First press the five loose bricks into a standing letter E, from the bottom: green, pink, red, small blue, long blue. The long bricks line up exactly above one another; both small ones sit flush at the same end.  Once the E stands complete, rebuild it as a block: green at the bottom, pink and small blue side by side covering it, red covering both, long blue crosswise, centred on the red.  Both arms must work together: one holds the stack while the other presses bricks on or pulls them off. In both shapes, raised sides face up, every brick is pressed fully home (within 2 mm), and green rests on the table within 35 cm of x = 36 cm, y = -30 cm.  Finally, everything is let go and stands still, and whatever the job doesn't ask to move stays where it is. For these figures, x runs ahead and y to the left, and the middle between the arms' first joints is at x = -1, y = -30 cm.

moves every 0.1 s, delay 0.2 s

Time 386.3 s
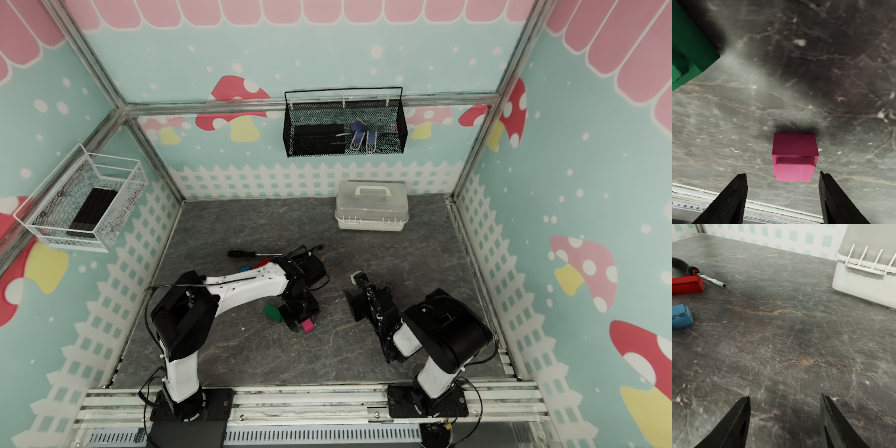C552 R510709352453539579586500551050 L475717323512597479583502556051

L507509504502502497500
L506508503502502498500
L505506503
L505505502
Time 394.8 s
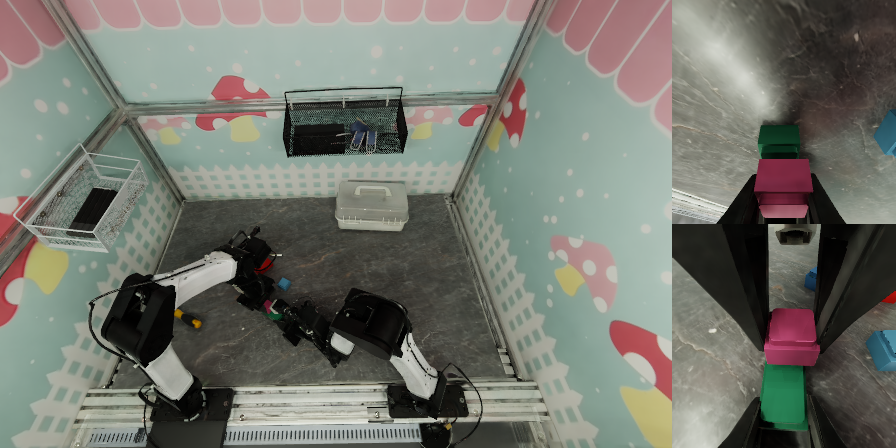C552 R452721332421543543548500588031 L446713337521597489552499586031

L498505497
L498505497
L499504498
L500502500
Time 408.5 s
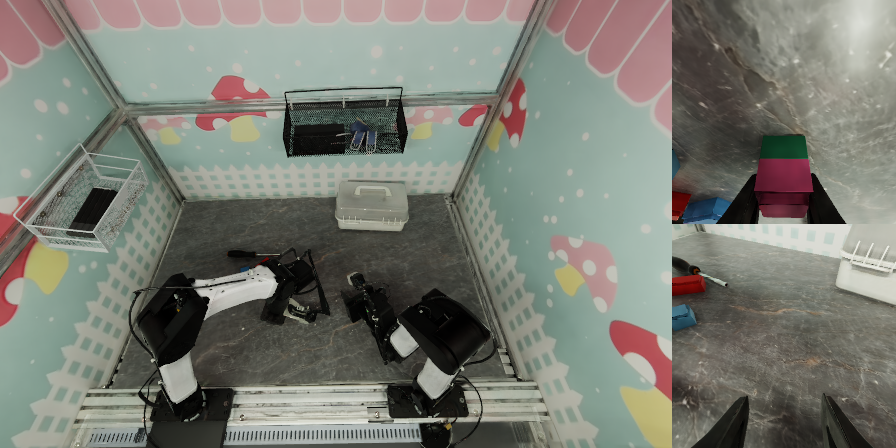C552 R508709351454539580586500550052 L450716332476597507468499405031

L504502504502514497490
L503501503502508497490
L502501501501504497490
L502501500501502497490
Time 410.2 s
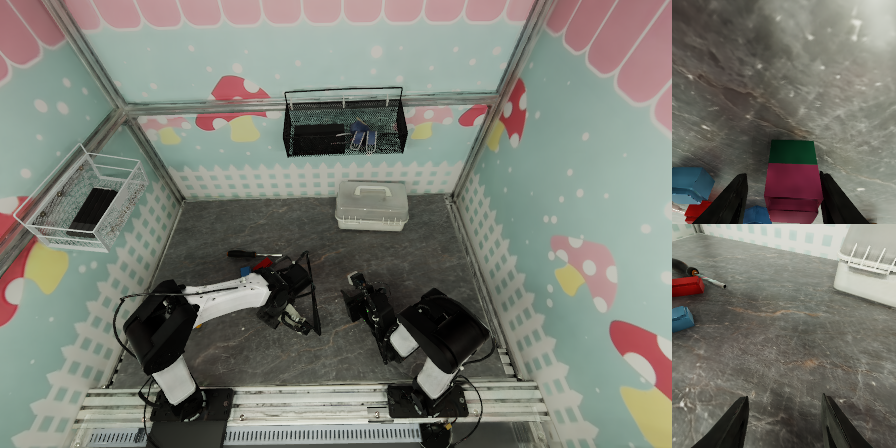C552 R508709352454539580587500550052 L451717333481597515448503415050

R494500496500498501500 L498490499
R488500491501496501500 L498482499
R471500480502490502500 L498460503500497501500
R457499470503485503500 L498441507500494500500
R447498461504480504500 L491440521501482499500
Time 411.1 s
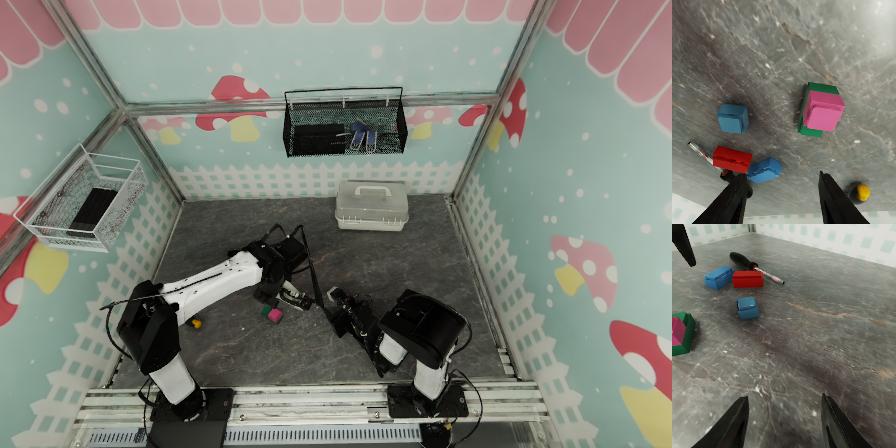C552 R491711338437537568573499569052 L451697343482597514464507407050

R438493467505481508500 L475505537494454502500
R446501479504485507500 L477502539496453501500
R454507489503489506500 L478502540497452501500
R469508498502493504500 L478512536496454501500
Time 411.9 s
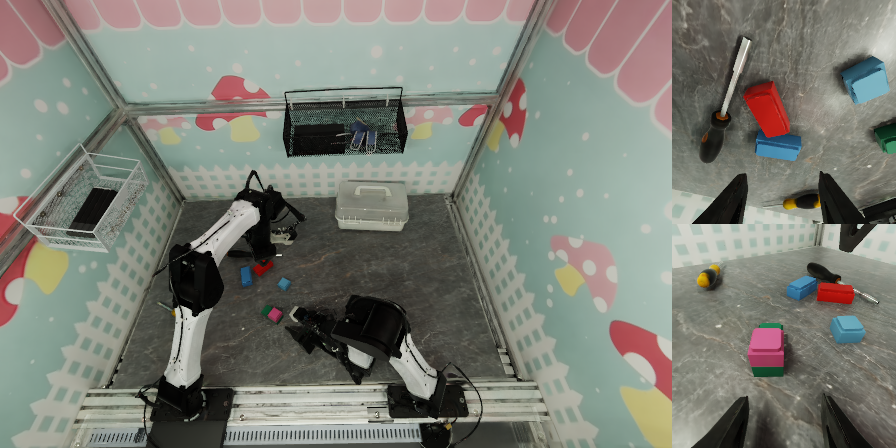C552 R464716328420530552554499584052 L436701374481598492551503414050

R494496492500496502500 L496519506498485501500
R494497492500496502500 L498510504499491501500
R494498492500496502500 L498506503500494500500
R494498493500497502500 L497505501499496501500
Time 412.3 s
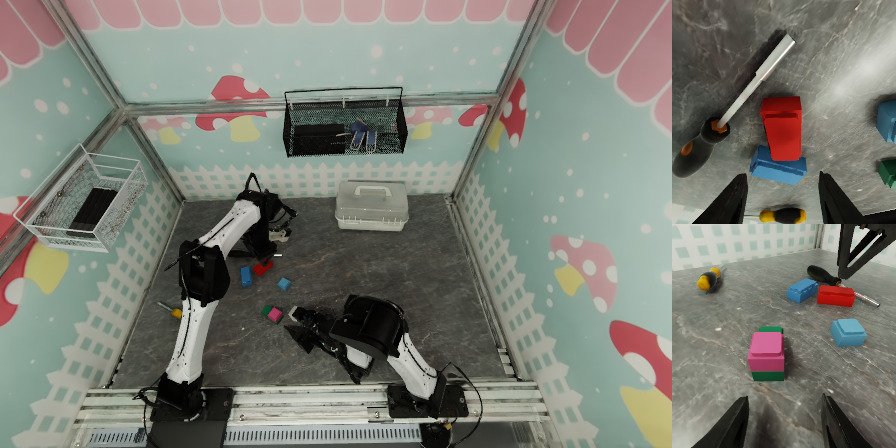C552 R463716328420529552554499584052 L434709376482597485568501427050

R496498495 L497505500499497501500
R498499498 L496505500
L496505500
L497505500
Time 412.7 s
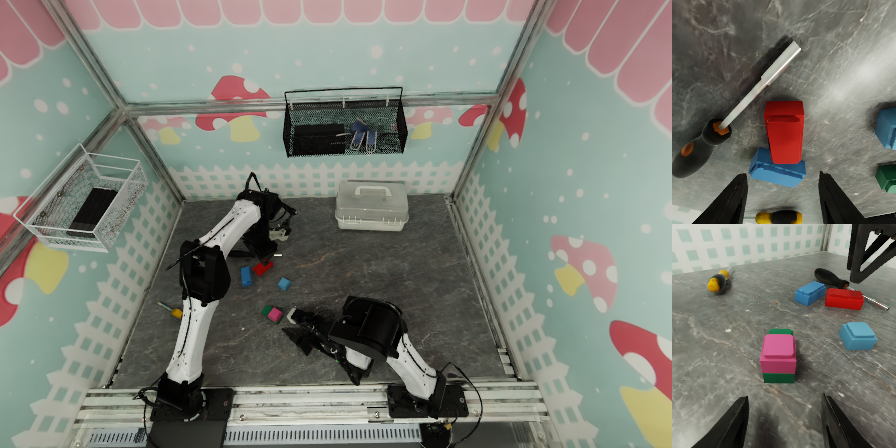C552 R462715327418527550551500586052 L434709377483597486570502429050

L498504500
L499503500
hold
L500498500
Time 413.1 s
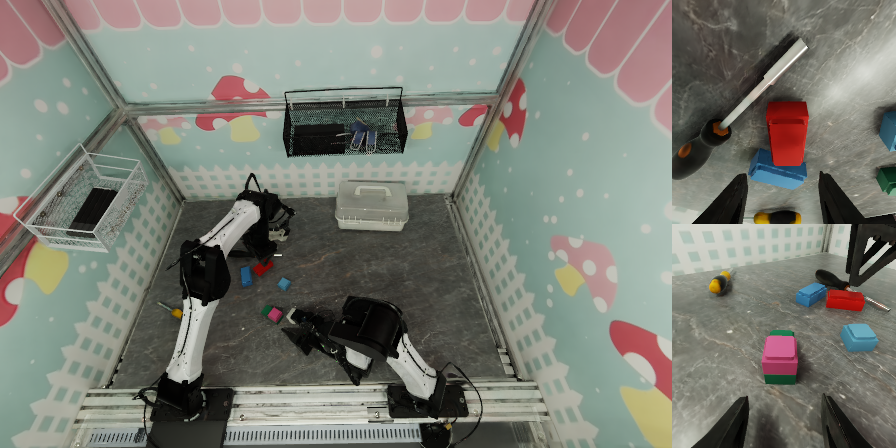C552 R462715326417527549551500586052 L433710377483597484571501430050

L500497501
L500498500
L500498500
hold
hold
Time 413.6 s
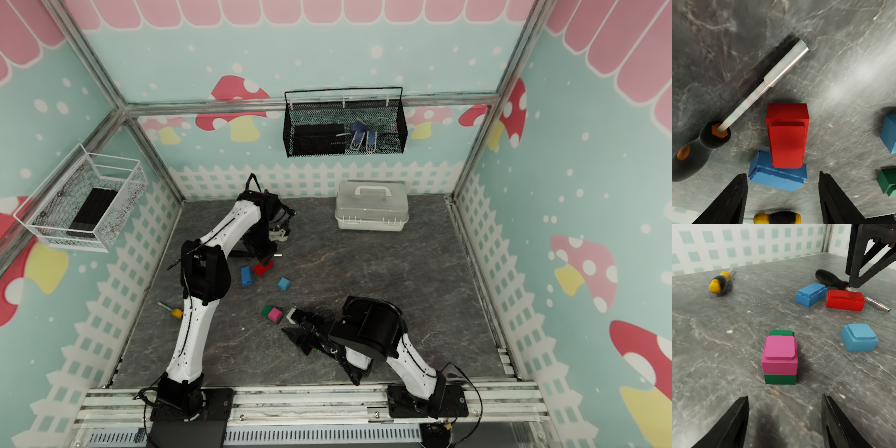C552 R462715326417527549551500586052 L433710377483597484571501430050

R494504502501501501500 L498507496
R487508504501502502500 L495514492
R479509508502502502500 L495524492
R475507511502502502500 L498522500504500498500
R480502512501503502500 L502512510508500497500
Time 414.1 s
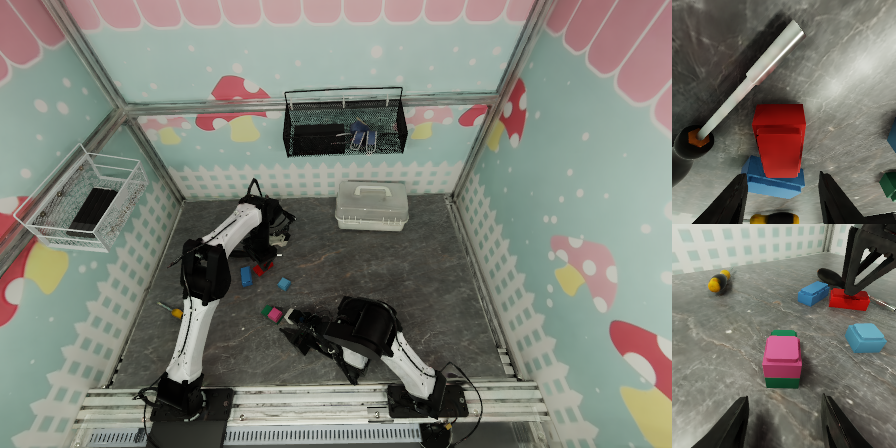C552 R459717327417526549551500586052 L432716373481596479571498430050

R487503510 L503504513509500497500
R497506504 L503497512508500497500
R501508502499502497500 L503496511507500497500
R503508501499502497500 L503496510506500497500
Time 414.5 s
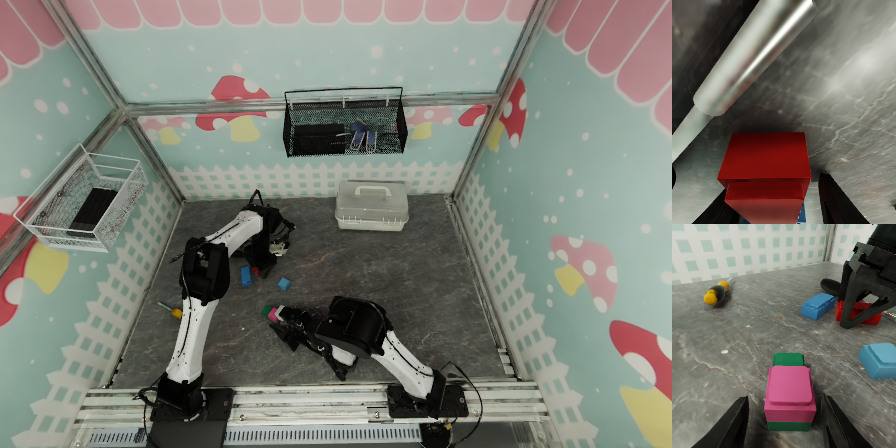C552 R451717330416522550552500586052 L431722372481596478571498430050

R503507500499501498500 L502496509506500498500
R502506501 L502496509506500498500
R502505501 L502496509506500498500
R502503501 L502495508505500498500
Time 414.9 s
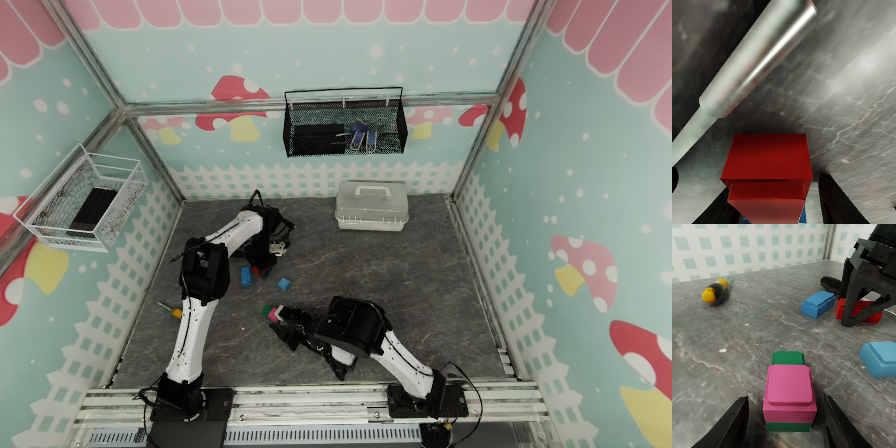C552 R451718330417522550552500586052 L431722372481596479571499430050

R501502501 L501495505503500499500
R501502501 L500496501
L500496498
L500496497
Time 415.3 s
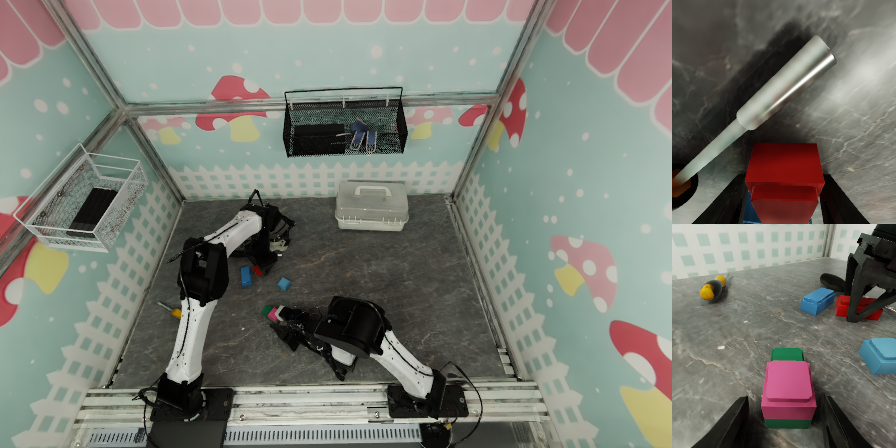C552 R452719331417524551552500585052 L432722375483597484572501430050

L500497497
L500498497
L500499496
L500499497
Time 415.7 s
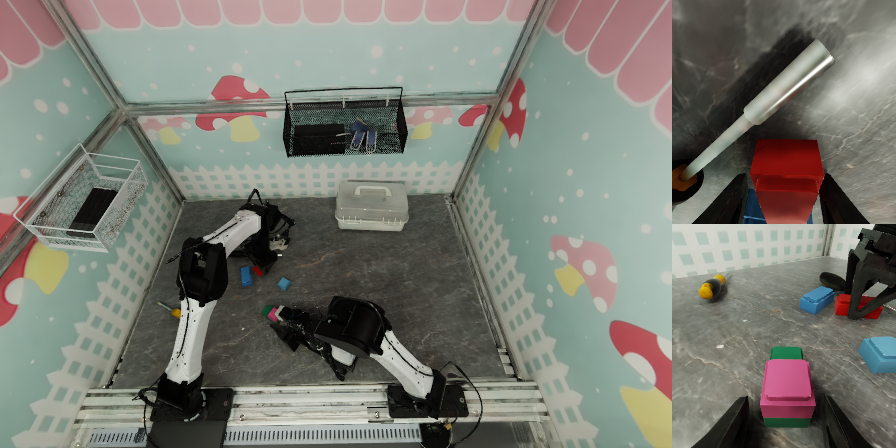C552 R452719331417524551552500585052 L432721375483597485572502430050

L500499498
hold
hold
hold
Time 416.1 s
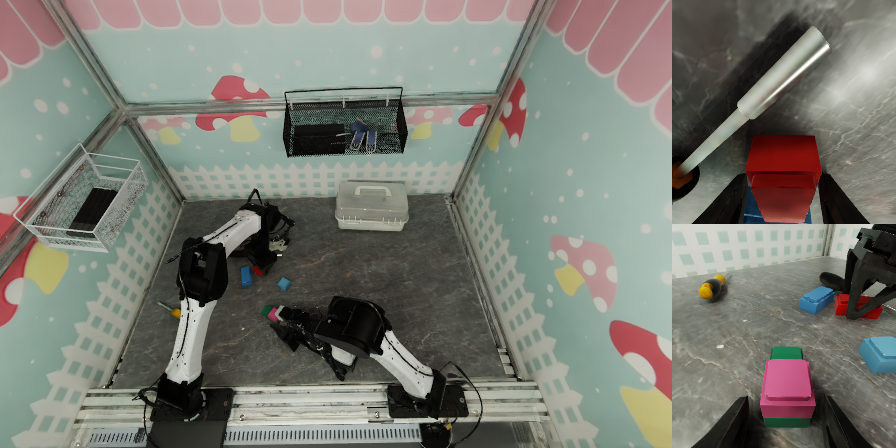C552 R452719331417524551552500585052 L432721374482597483572501430050

hold
hold
R500500500500500500460 L501500501501500499460
R500500500500500500460 L500500501501500499460
R500500500500500500465 L501500501501500499469
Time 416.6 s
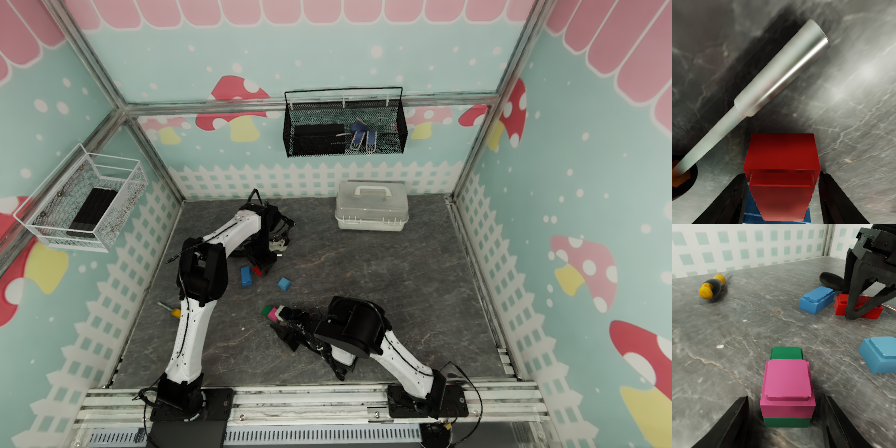C552 R452719331417524551552500585044 L431721374482597483572501430041

R500500500500500499470 L501500501501500500471
R500500500500500499470 L501501501501500500470
R500500499500500499470 L500501501500500500470
L499493501
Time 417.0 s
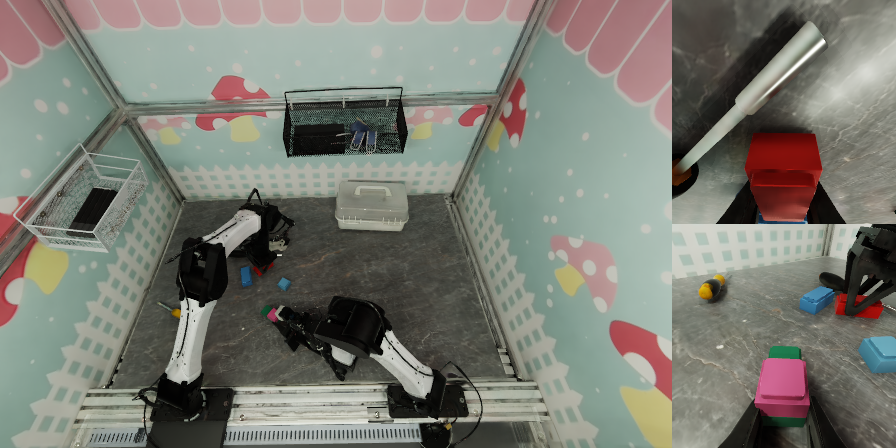C552 R452719331417524551553500585031 L432721374483597483572501430031

L500484500
L503472491500488500490
L506462481500476500490
L510466467499462500490
L512476458497452500490
L514489451495446500490
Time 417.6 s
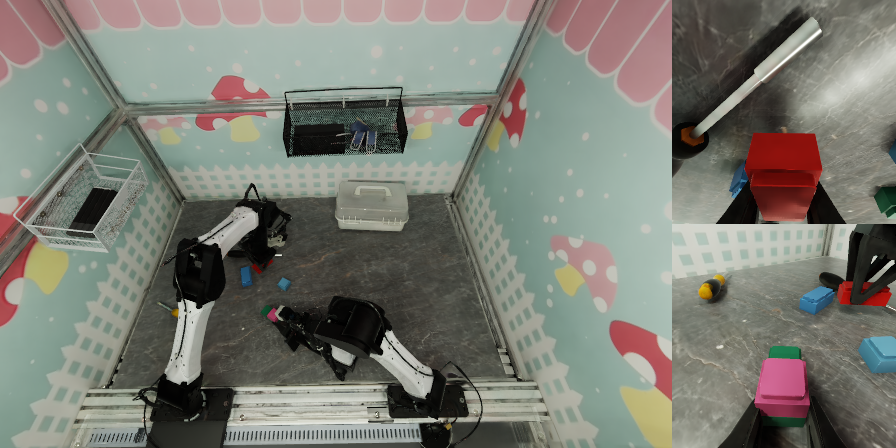C552 R452719331417524551553500585031 L433712372487598484582502443031

L517497452494443500490
L518499456496441499490
L520497462499441499490
L521496464500440499490
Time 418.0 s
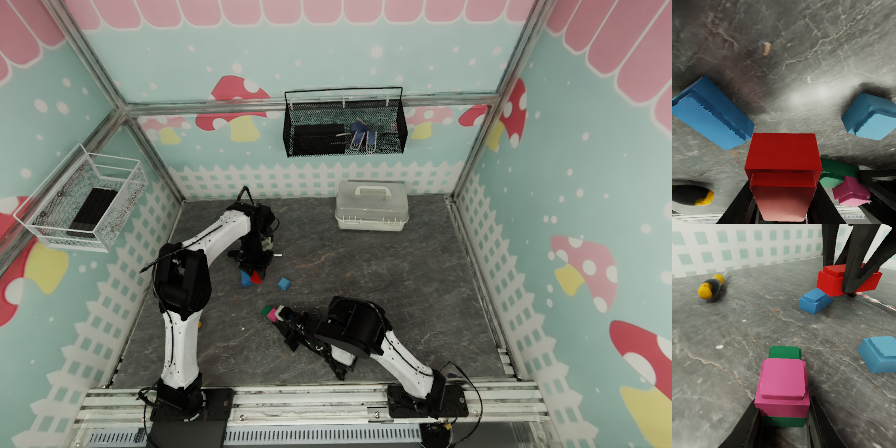C552 R452719331418524551553500585031 L435708358496597476599501485031

L522496467501440499490
L523498468500441499490
L522500469500441498490
L523505474500449499490
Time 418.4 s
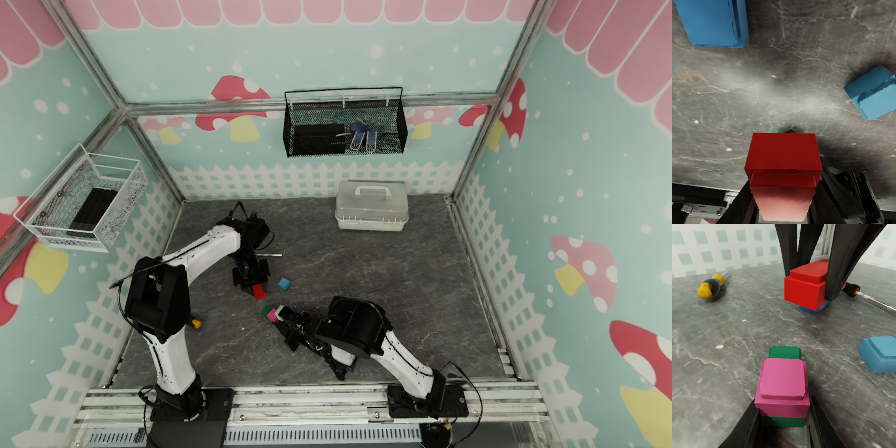C552 R452719331418524551553500585031 L440705344510597478592500540031

L522510478499457499490
L520514489499471499490
L516517495499481500490
L511513500499489500490
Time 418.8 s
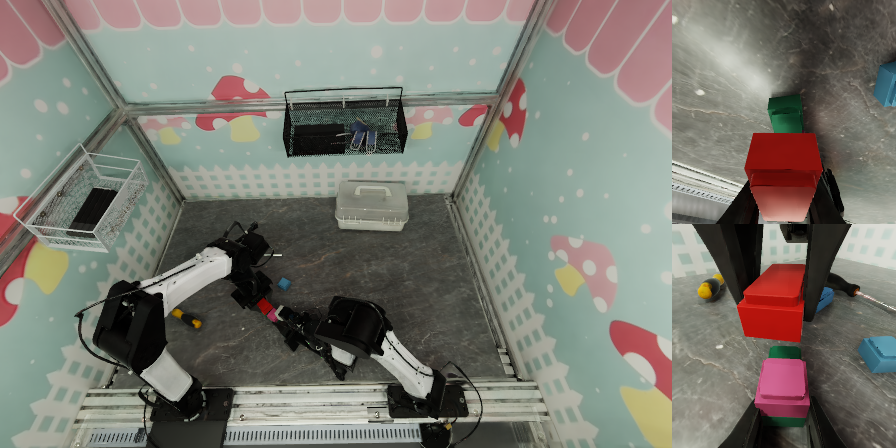C552 R452719331418524551553500585031 L445705333519597486565498576031

L507509501499494500490
L503507501499496500490
L501507499
L500507498
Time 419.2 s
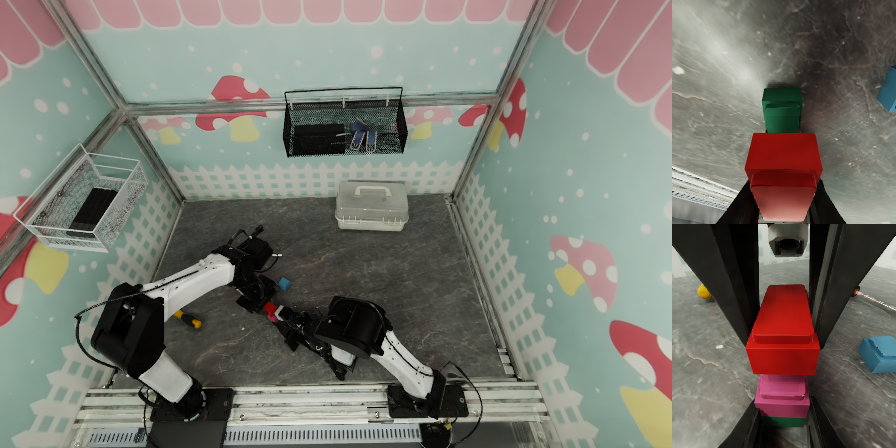C552 R452719331418524551553500585031 L449707333522597489556497583031

L500506498
L500505498
L500505498
L500505498
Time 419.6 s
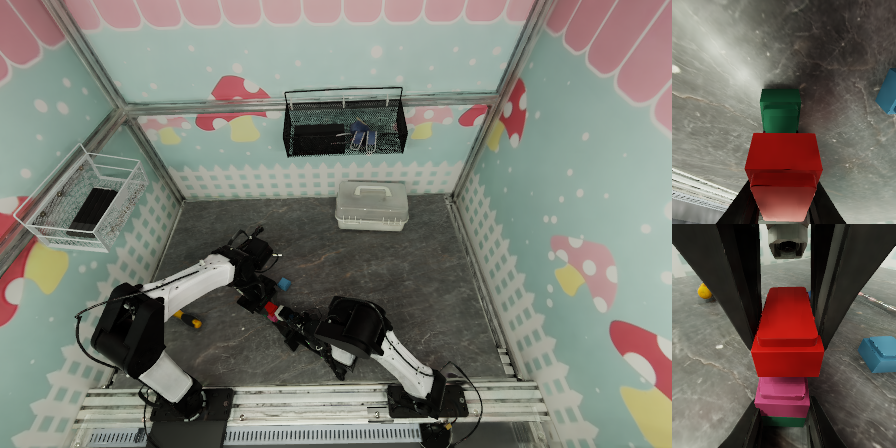C552 R452719331418524551553500585031 L449708333522597489554497584031

L500505498
L500504499
L500503499
hold
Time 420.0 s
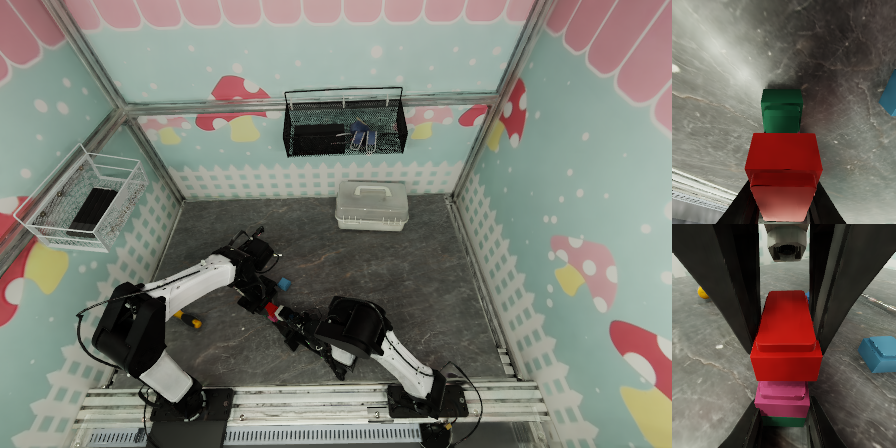C552 R452719331418524551553500585031 L449708333522597489554498584031

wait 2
L500501499499501501490
L501503498499503502490
L502504498499503502490
L502503498
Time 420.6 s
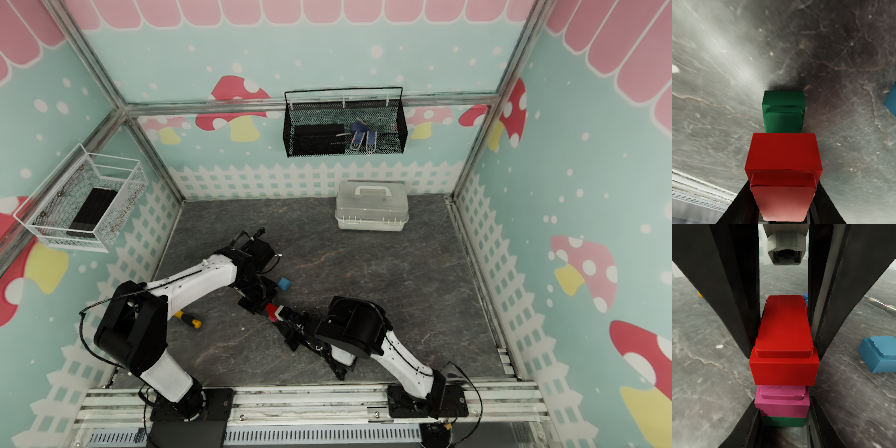C552 R452719331418524551553500585031 L449709332521597487555499584031

hold
hold
hold
hold
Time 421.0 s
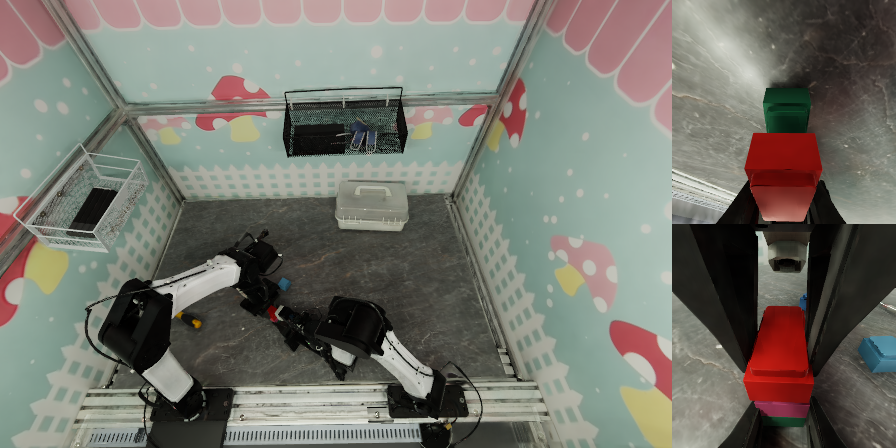C552 R452719331418524551553500585031 L450711331520597486556501583031

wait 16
L501499501
L501499502
hold
hold
L499501499
L499502498
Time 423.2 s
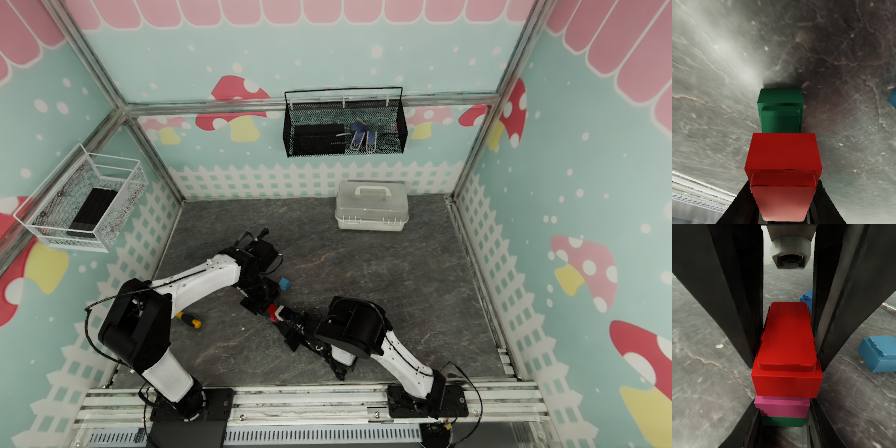C552 R452719331418524551553500585031 L450710332520597487556499583031

L499501498
L499501498
L499501498
L499502498
L499501498
L499501499
L499501499
L499501499
hold
L499501499
L499501498
L499501498
L499502498
L499502498
L499502498
L499502498
L499502498
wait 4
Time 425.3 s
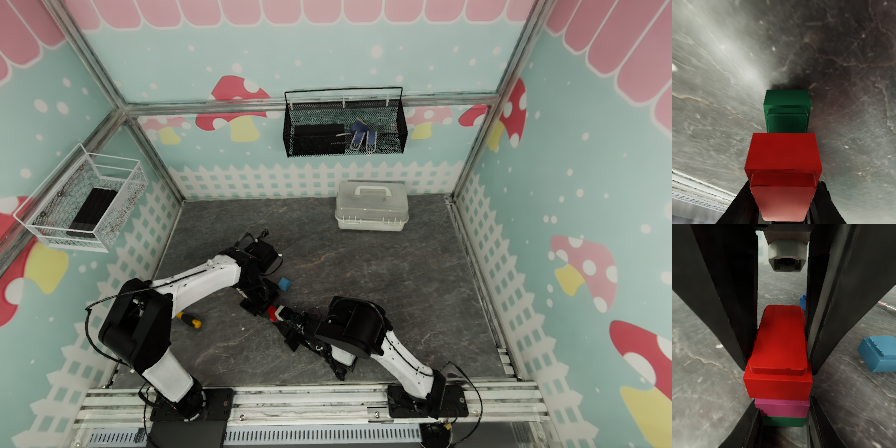C552 R452719331418524551553500585031 L450711331520597485556501583031

L501499502
hold
hold
hold
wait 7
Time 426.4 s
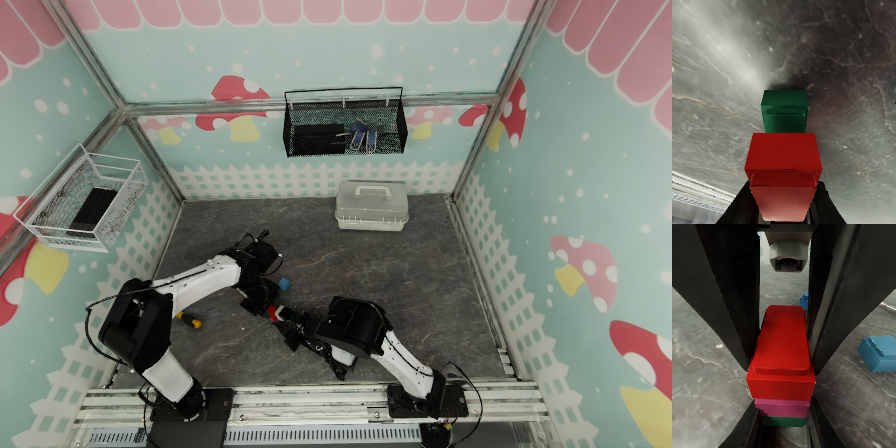C552 R452719331418524551553500585031 L450711332520597486556500583031

L500501500
L500502501
L500504501
L500507500
L500510500
L500512499
L499514498
L499517498
L499520499
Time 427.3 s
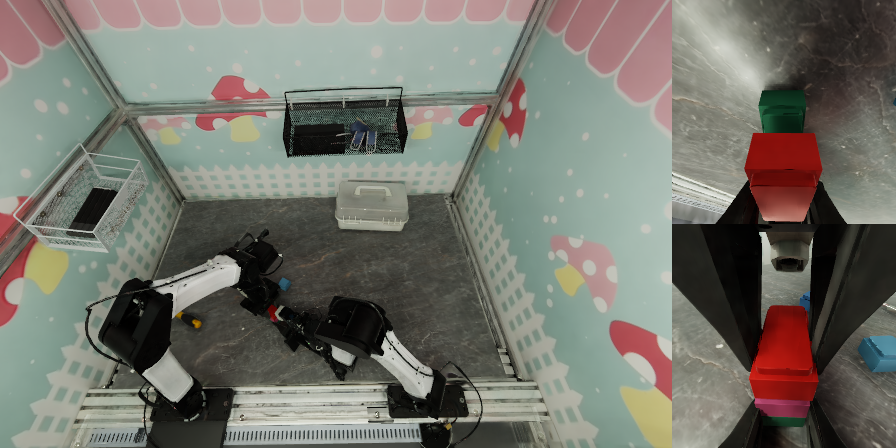C552 R452719331418524551553500585031 L450711332520597486556500583031

L500520500
L499519499
L499519499
L499513499
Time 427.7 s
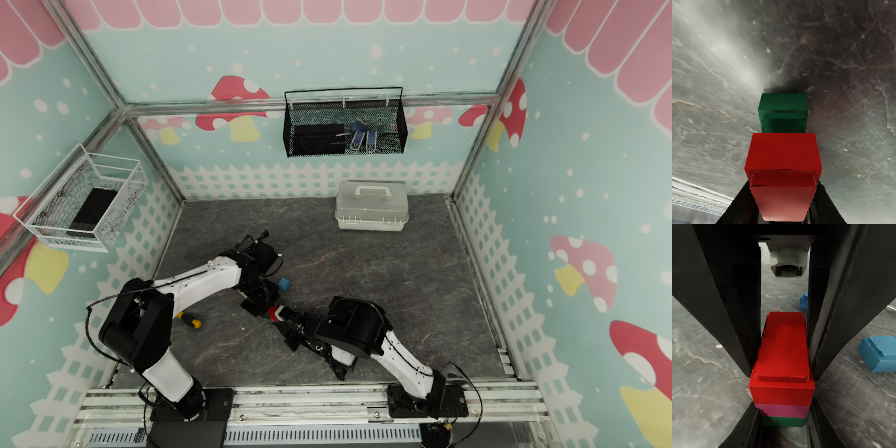C552 R452719331418524551553500585030 L450712332521597487556499583031

L499506499
L499503499
L499499499
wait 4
L500500500499500501518
L500500500499499501518
L500500500500499500516
hold
hold
hold
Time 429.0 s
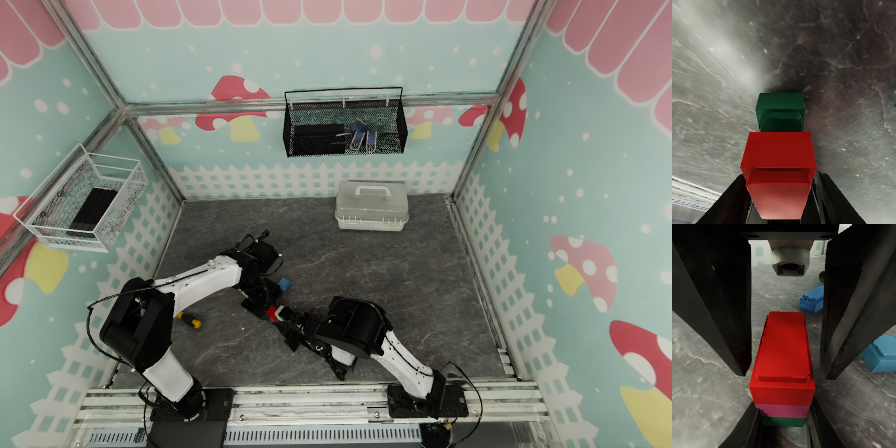C552 R452719331418524551553500585030 L450712332520597487556500583048

L499494499
L499487499
L499466501
L501447504
L503440521502498499500
L502443532501497500500
L501468545499496501500
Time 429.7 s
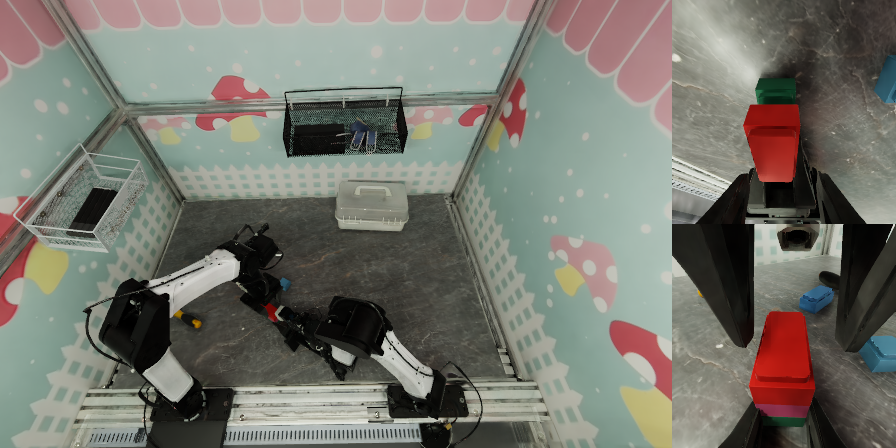C552 R452719331418524551553500585030 L452700335521597488556498583048

L500496552496495503500
L498528545494496503500
L499543538496497502500
L499543525
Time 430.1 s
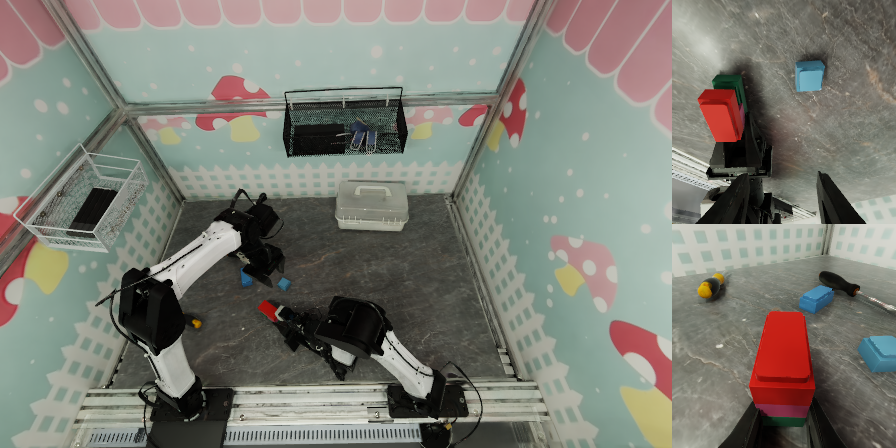C552 R452719331418524551553500585030 L454694353522597490551497586048

L502538522
L503528518504500498500
L501523513503500498500
L500516509
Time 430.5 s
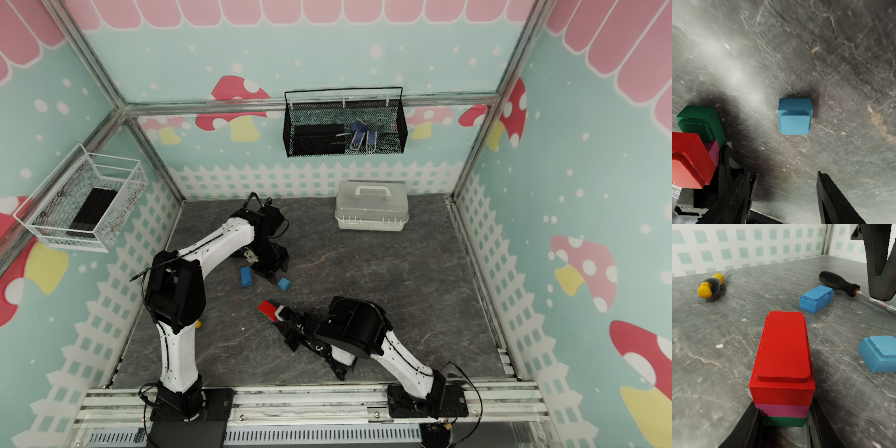C552 R452719331418524551553500585030 L454706358520597487549501587048

L499510507
L499507505
L498506503
L498506503
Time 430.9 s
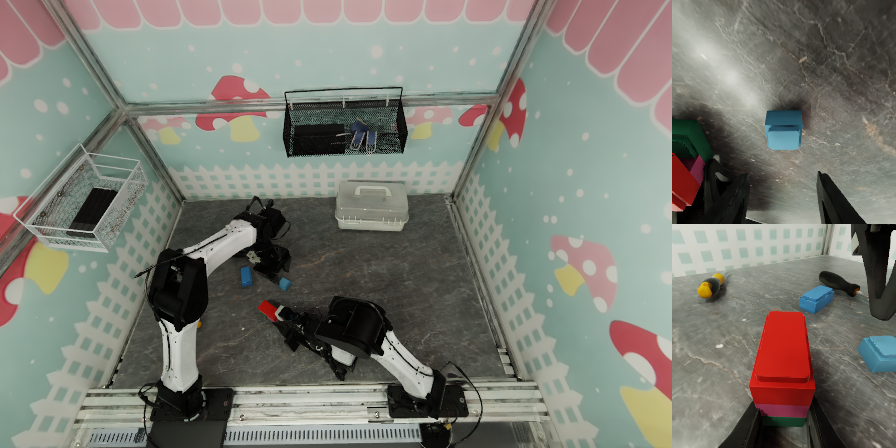C552 R452719331418524551553500585030 L455709360521597489549500587048

L498506502
L498505502
L499504500
L500502500
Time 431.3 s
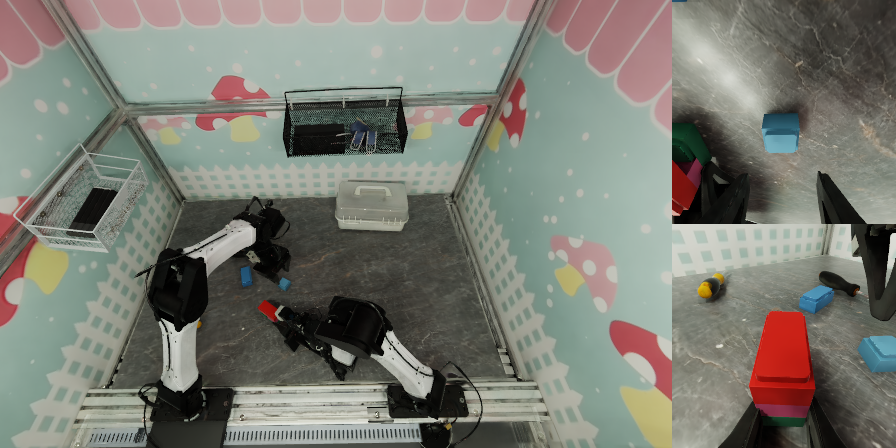C552 R452719331418524551553500585030 L454709361521597489549499587048

hold
hold
hold
L501509499
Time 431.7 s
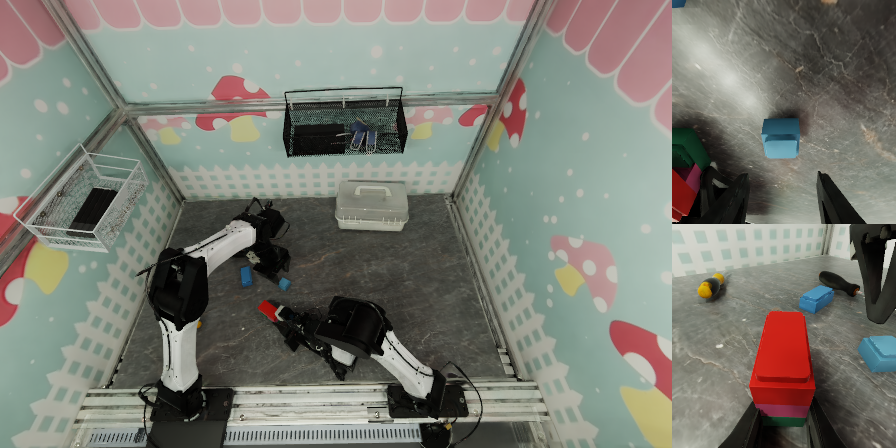C552 R452719331418524551553500585030 L454710361521597489550499587048

L501517498
L501526498
L502530500
L504523503
L504516505
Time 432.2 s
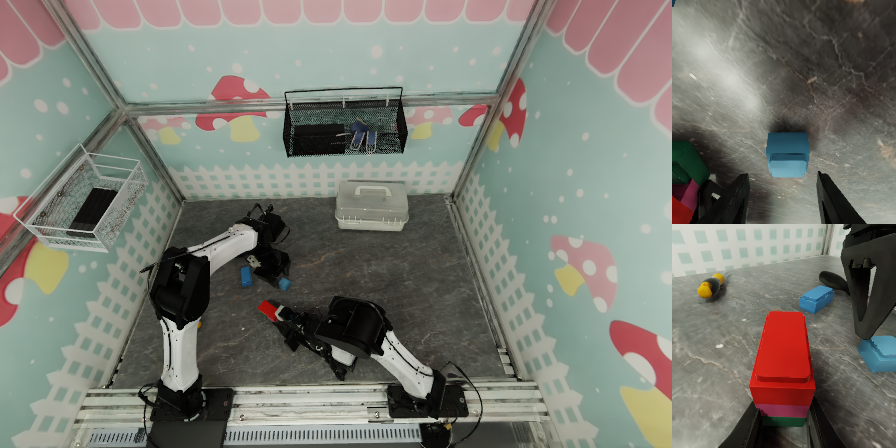C552 R452719331418524551553500585030 L453717359520597487550501587048

L504506505503500499500
L504501504
L503500502
L503499501
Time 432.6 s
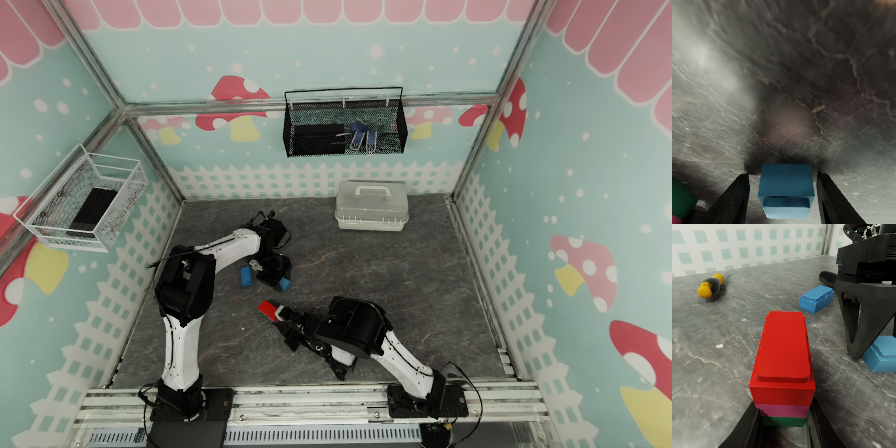C552 R452719331418524551553500585030 L453721360521597488550500587048

L502499500
hold
hold
L501499500500499500460
L501499500500499500460
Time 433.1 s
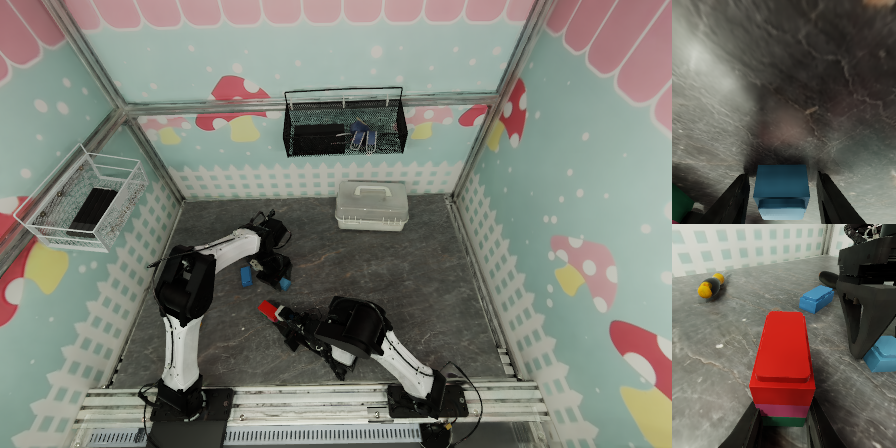C552 R452719331418524551553500585030 L454721360521597489550499587048

L501499500500500500470
L500499500500500500470
L501499500500500500470
L501491500
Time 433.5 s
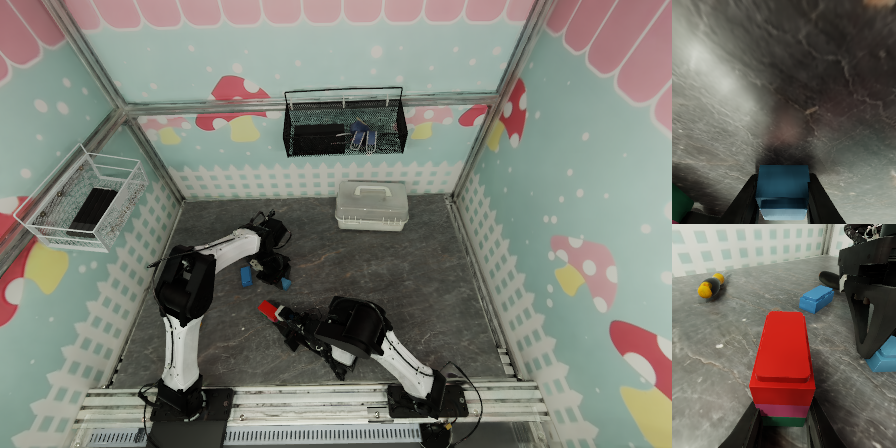C552 R452719331418524551553500585030 L454721360521597489549499587031

L500484500
L500462500
L501442500
L498425492
L494416479501502499490
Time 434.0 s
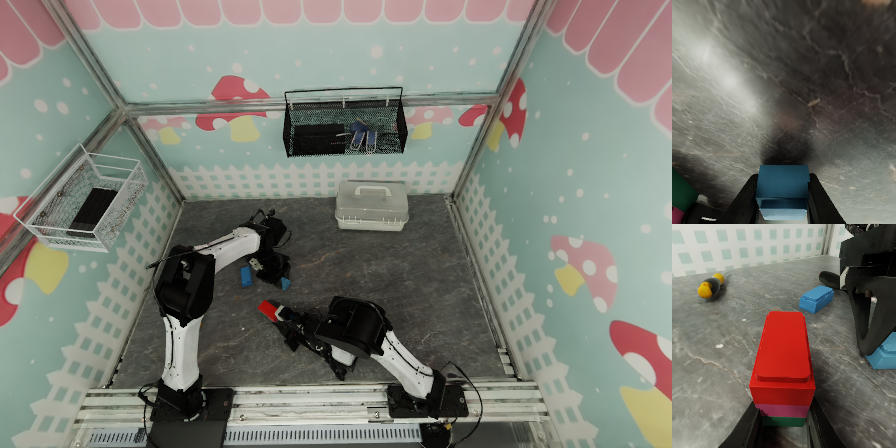C552 R452719331418524551553500585030 L454717361521597488549500587031

L485430455500504500490
L480448438499506501490
L479479427498508501490
L482500429498508501490
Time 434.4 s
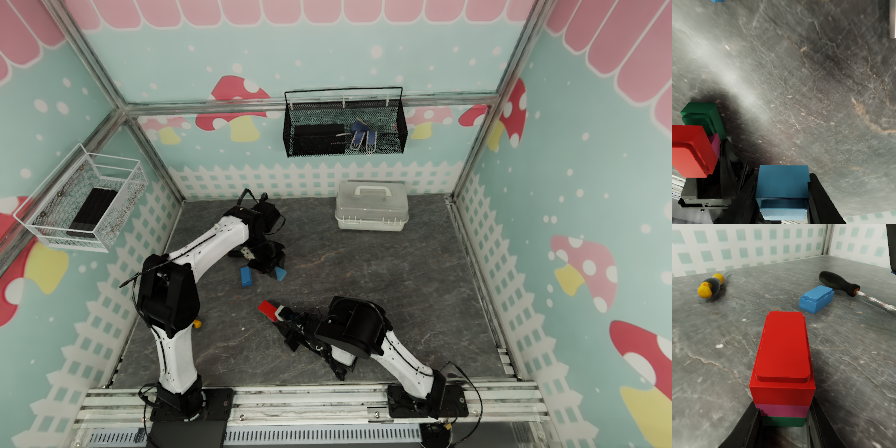C552 R452719331418524551553500585030 L452698356522597491550497587031

L492518451499507500490
L503526475502505499490
L509522495505503498490
L510516502506502497490
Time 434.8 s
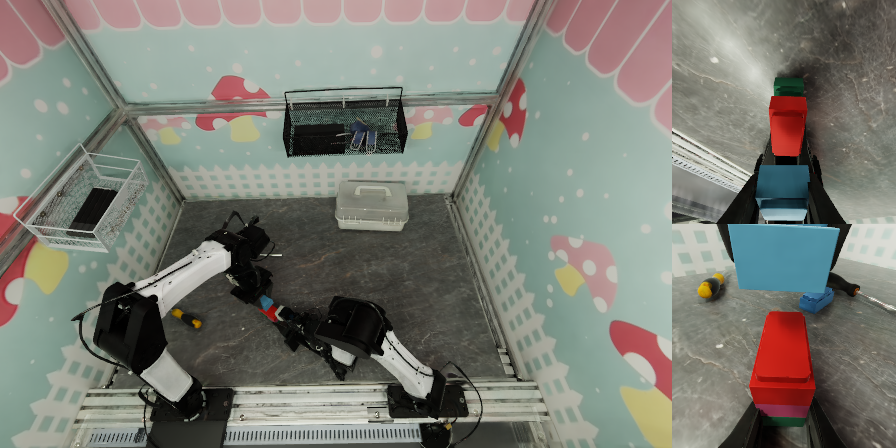C552 R452719331418524551553500585031 L446699333519597483555504583031

L507506506506500497490
L505501506504500498490
L503498504503500498490
L502497502
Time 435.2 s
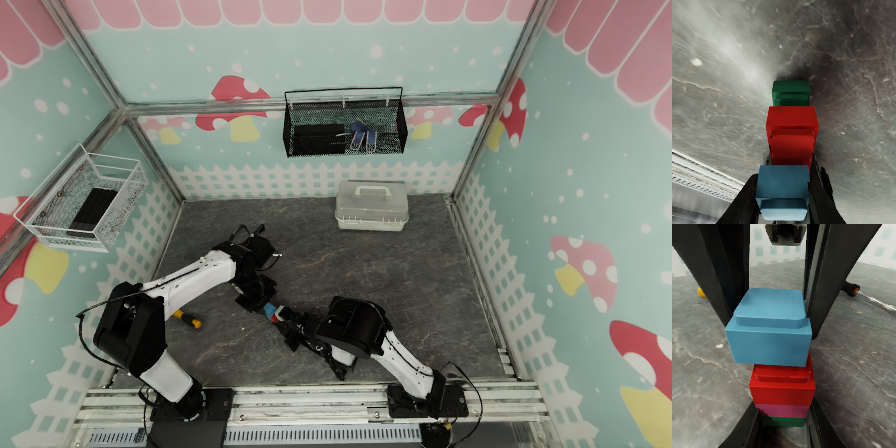C552 R452719331418524551553500585031 L448705332519597485557501582031

L502497502
L501497501
L501497501
L501497500
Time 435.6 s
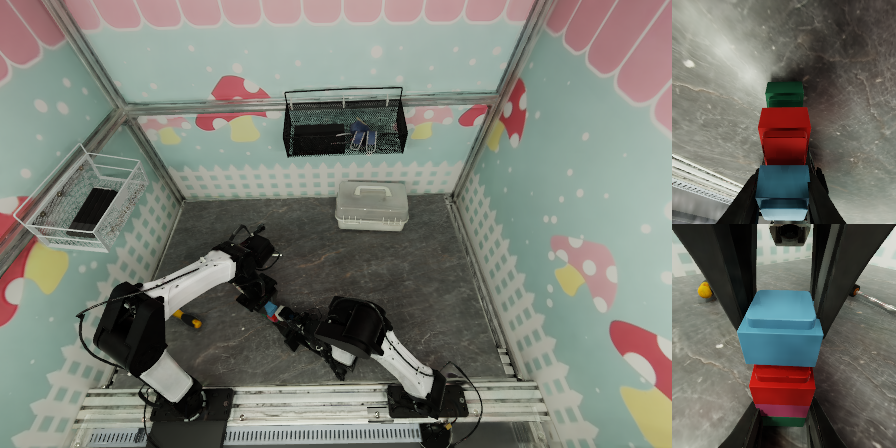C552 R452719331418524551553500585031 L449705332520597486557500582031

L501497500
L500497500
L500497500
hold
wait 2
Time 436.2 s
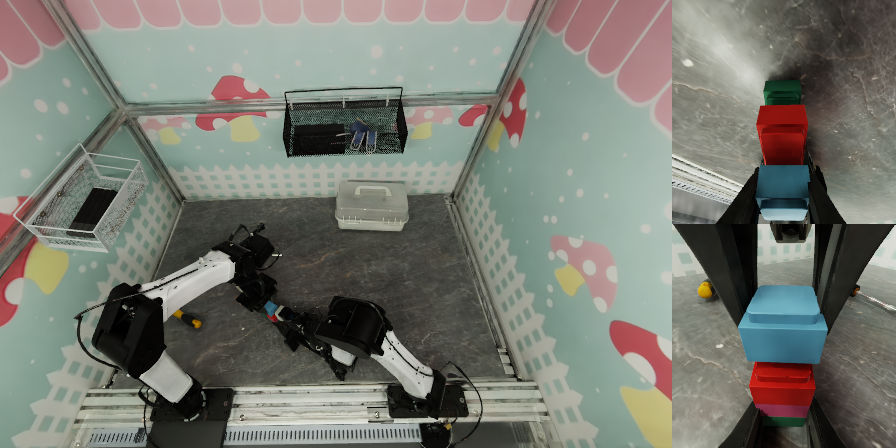C552 R452719331418524551553500585031 L449704332520597487557499582031

hold
L501502499
L502503498
L503505498
L503506498
L503504499
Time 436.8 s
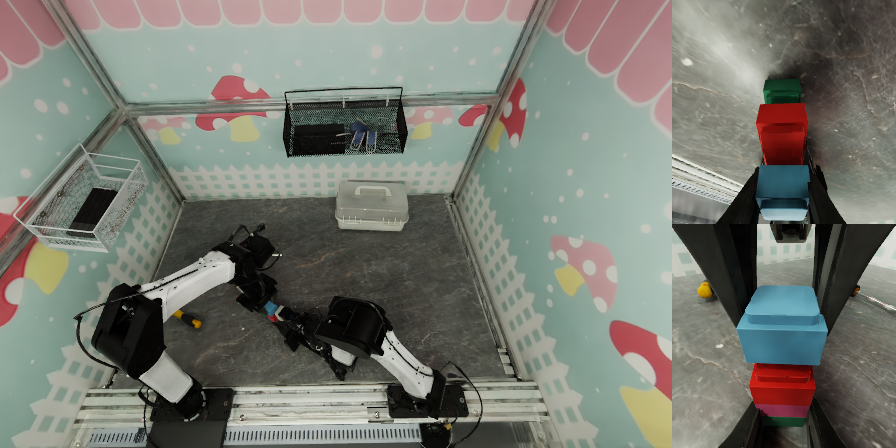C552 R452719331418524551553500585031 L449704332520597487558499582031

L502503500
L501502500
L500502500
hold
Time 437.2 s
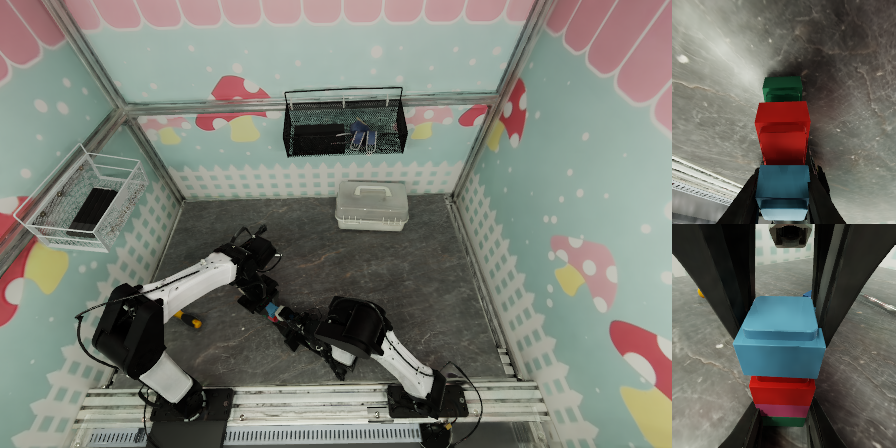C552 R452719331418524551553500585031 L450705332520597487558498582031

hold
hold
hold
hold
